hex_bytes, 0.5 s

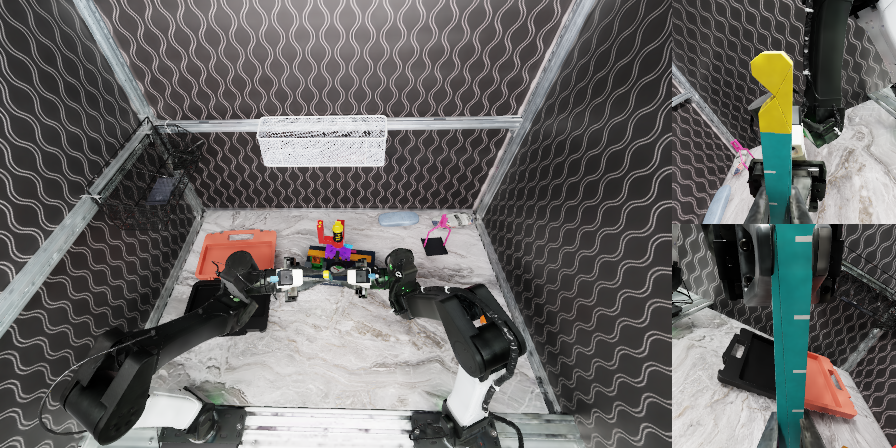R -25 666 391, -100 -1 1, 1 -47 89, 13. L -43 586 348, 100 -3 5, 6 47 -88, 14. Camera 870, -2 75 66, 100 3 0

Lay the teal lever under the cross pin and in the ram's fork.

8077F27B28068007F9B318027F980281A7F6815FFF
